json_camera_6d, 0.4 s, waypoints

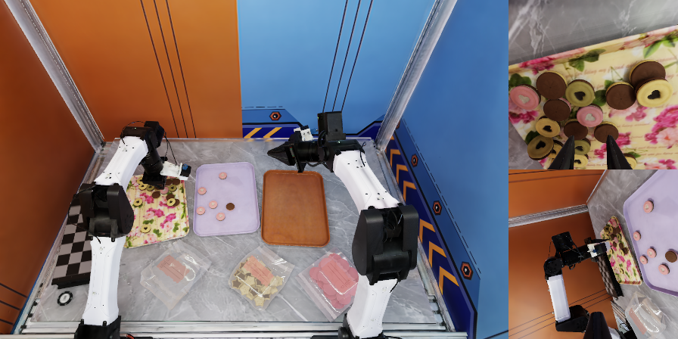R 53 -48 853, -87 0 50, 33 77 55, 0. L -324 49 1036, 1 59 81, 0 81 -59, 28. Camera 881, -1 -64 -77
{"right": {"position": [0.053, -0.048, 0.853], "rotation": [0.382, -0.643, 0.664, 0.325, 0.766, 0.554], "gripper": 0.000}, "left": {"position": [-0.324, 0.049, 1.036], "rotation": [1.000, -0.003, -0.007, -0.002, 0.808, -0.589], "gripper": 0.028}}

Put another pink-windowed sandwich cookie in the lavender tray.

{"right": {"position": [0.053, -0.048, 0.853], "rotation": [0.379, -0.646, 0.662, 0.327, 0.763, 0.557], "gripper": 0.000}, "left": {"position": [-0.326, 0.056, 1.051], "rotation": [1.000, 0.011, -0.013, -0.017, 0.806, -0.592], "gripper": 0.035}}
